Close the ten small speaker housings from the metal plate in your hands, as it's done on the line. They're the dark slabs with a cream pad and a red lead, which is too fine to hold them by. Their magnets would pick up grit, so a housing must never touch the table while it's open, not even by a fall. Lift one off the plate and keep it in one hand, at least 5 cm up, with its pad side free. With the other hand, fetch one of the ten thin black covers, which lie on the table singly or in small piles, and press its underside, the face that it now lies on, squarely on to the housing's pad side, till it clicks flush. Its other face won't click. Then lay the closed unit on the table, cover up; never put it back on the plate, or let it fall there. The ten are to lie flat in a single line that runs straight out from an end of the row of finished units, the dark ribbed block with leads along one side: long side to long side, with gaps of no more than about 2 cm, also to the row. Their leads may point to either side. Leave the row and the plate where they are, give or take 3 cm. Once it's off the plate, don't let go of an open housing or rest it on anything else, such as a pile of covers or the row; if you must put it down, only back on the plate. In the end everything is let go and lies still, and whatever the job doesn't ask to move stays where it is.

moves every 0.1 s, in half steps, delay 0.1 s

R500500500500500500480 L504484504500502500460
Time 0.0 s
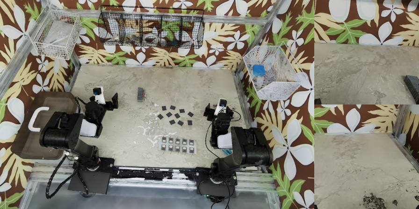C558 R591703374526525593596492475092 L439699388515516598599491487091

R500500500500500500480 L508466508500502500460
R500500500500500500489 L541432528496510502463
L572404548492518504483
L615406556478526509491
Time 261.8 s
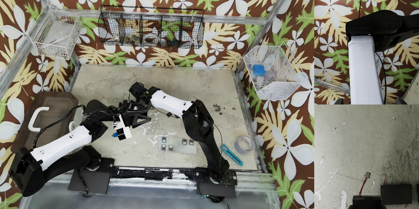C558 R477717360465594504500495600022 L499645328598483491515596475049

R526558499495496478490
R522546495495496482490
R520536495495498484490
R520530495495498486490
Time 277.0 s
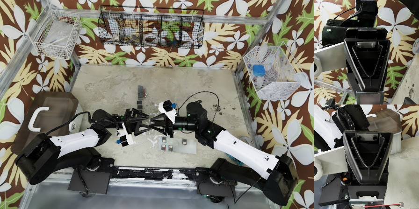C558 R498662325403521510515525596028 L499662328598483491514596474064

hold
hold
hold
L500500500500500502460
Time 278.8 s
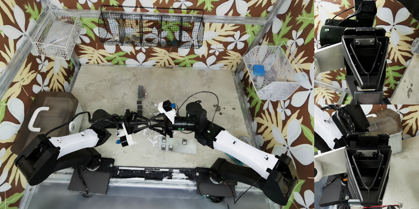C558 R498662325403521510515526596036 L499663328598484491513596474022

L500496502
L500496502
L500496502
R516498497500500500521 L500496502
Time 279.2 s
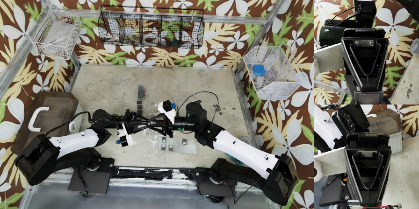C558 R498662325403521510515526596034 L499663327598484490513596474022

R530496497500500500521 L500496502
R556496501502502496511 L500496502
R572504504504502492500
R578540542510514469500
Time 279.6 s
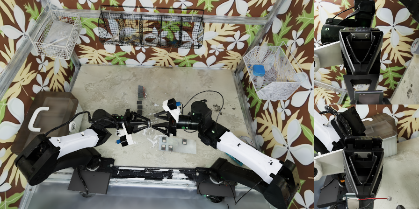C558 R503659327403519514518524595054 L499663328598484490513595474022

R574570574518524451500
R573598598520526429500
R581620608522526415500
R595634601521518403500
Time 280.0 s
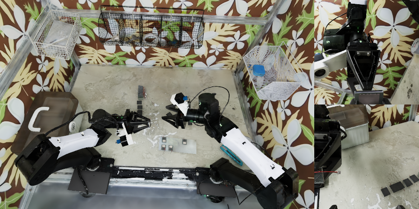C558 R515665341412536530536509593054 L499662328598484490513596474022

R605640589517510395500
R616638570511496391500
R623634556505486390500
R630632538497476390500
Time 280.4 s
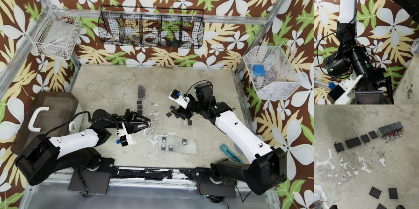C558 R528683359440569541541482590054 L499662328598484490513596474022

R633630521487468393500
R627630508479462401500
R622628498473458409500
R589616484473466433500
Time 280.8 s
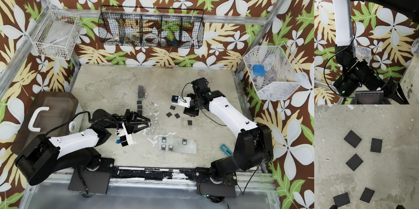C558 R546702366476591533517470594054 L499662328598484490513596474022

R561602475472474453500
R535574470475484473500
R524560469477490483500
R517542471481494489500
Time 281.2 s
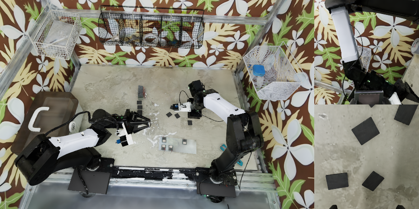C558 R554715366494597522501478597054 L499662328598484490513596474022

R515530471486496493500
R513524471486498495500
R513522471486498495500
R513522471486498495500
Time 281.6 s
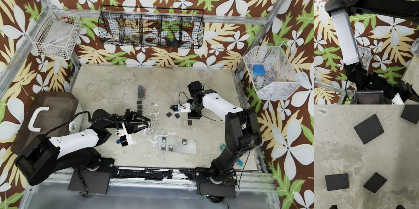C558 R554717367496598521499479598054 L499662328598484490513596474022

R513522471486498495500
R511520471488498495500
R509516474488500497500
R505510482492500496500
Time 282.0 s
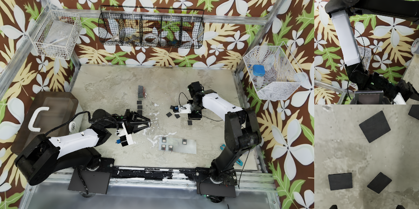C558 R555719365497598518498482598054 L499662328598484490513596474022

R503504490
R502502496
hold
hold
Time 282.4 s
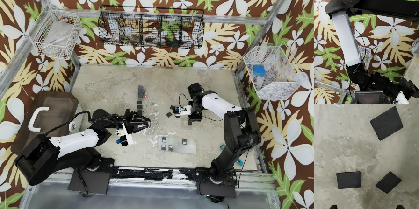C558 R556720363498599515498485599054 L499662328598484490513596474022

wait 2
R496514494496500500492
R491528488490498498492
R493542484486498497495
R495550482482500495500
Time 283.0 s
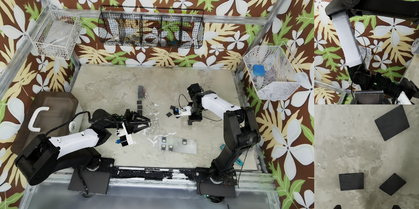C558 R556722362499599512498488599047 L499662328598483490513595474022

R495542484486500497500
R495532488490500497500
R494522492494500498500
R492516494494500498500
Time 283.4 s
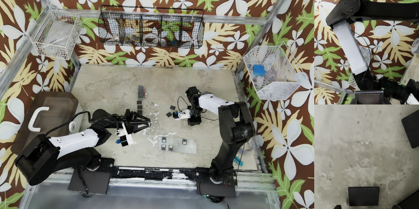C558 R557729359502600504497496600047 L499662328598483490514595474022

R492514496
R492512496
R492510498
R492510500498500500500
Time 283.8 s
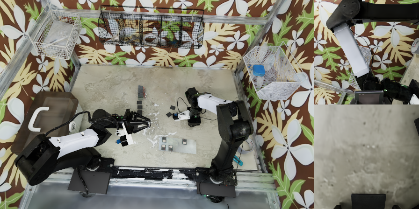C558 R557731358503600501497499600047 L499662328598483490514595474022

R492508500
R492506502
R492504502
R492504502
R492504502
R492504502
R492504500
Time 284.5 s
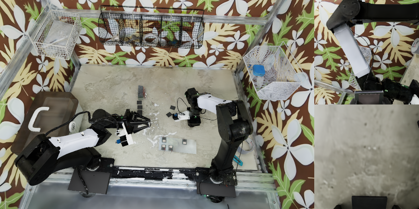C558 R557731358503600501497499600047 L499662328598483490514595474022

R496504498
R498504498
R498504498
R498504498
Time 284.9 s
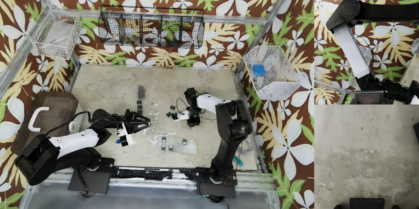C558 R556731359503600501497499600047 L499662328598483490514595474022

R498504498
R498504496
R500504496
R500504496
R500504496
R500504496
R498504496500500502484
R500504496500500502484
R500504496500500502492
R500504496
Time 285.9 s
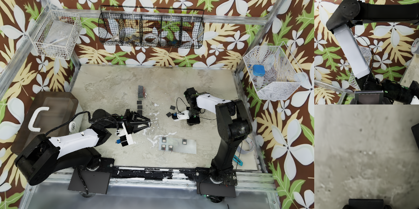C558 R556731359503600501497499600031 L499662328598483490514595474022

R500504496
R500504496
R500504496500500500495
R500504496500500500495
R500504496
R500504496
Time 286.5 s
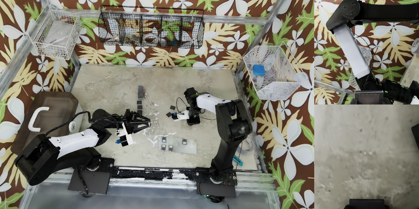C558 R556731359503600501497499600029 L499662328598483490514595474022

R502504496
R498490502504500502487
R496476508510500503487
R489432519518502509488
R482388531525504515488
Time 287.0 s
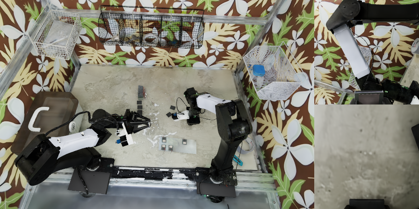C558 R556731359503600501497499600028 L499662328598483490514595474022

R455340528532518534488
R433308523535532552490
R414306498532540573490
R403316477524542587490
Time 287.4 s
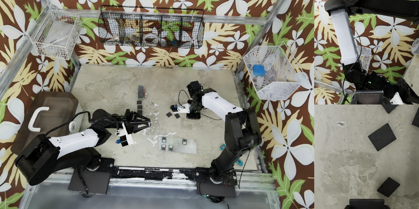C558 R550713363488598516507485599028 L499662328598483490514595474022

R398332455515538597490
R395342441509532604490
R396346427501522610490
R396338419500512614490
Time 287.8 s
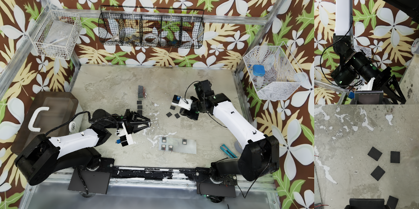C558 R538693357457586528530484594028 L499662328598483490514595474022

R403336401494498614490
R408336382490486615490
R420352376487472603490
R428368373486464591490
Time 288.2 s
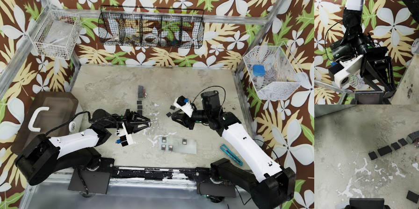C558 R523675338418551526536511592028 L499662328598483490514595474022

R432396415493470564490
R431420451500480544490
R445434487507492528490
R460448504511500519490
